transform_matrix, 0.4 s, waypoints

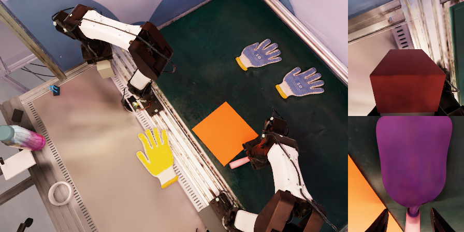R 205 -158 26, -3 0 -100, -23 -97 1, 60. L -76 468 137, 3 7 -100, 95 -33 0, 50. Camera -103 -73 898, 16 24 -96, 83 -56 0
right matrix: 0.973 -0.229 -0.027 0.205 -0.229 -0.973 -0.004 -0.158 -0.026 0.010 -1.000 0.026; gripper: 0.060
left matrix: 0.324 0.946 0.029 -0.076 0.943 -0.326 0.075 0.468 0.080 0.003 -0.997 0.137; gripper: 0.050

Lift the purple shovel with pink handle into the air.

right matrix: 0.975 -0.221 -0.038 0.199 -0.221 -0.975 0.000 -0.160 -0.037 0.008 -0.999 0.019
left matrix: 0.274 0.962 0.023 -0.027 0.961 -0.274 0.026 0.451 0.032 0.015 -0.999 0.134; gripper: 0.036
